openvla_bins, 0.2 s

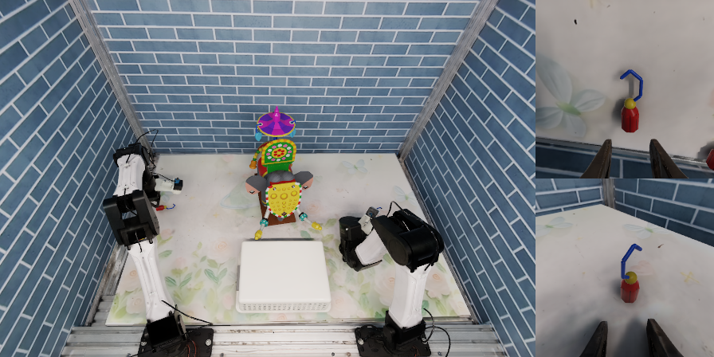R 378 168 993, 63 -34 70, 76 49 -44, 35. L -421 85 995, -2 64 77, 20 76 -62, 35. Camera 882, 1 -64 -77

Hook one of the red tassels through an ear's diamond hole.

128 128 128 128 127 128 98 128 128 128 128 128 128 98
